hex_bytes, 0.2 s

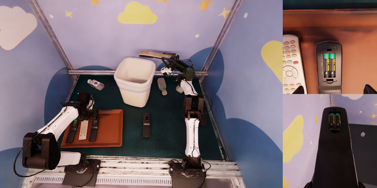R 137 508 685, -87 -43 25, -23 -9 -97, 48. L -338 791 415, 0 96 28, 100 0 2, 65. Camera 895, -1 79 61, 100 1 0

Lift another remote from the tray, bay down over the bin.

8097E47F78167F3802F5A7F97FB8078017F580B50A
